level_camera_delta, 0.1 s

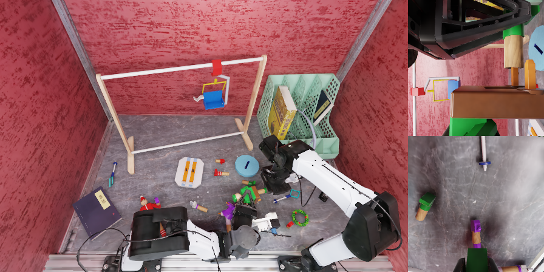R 256 747 356, -4 100 0, 28 1 -96, 17. L 163 708 315, 26 1 96, -4 100 0, 24. Camera 890, 1 77 63, 100 -2 0

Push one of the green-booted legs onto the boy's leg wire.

R500501503501500499483 L500500500500500500476
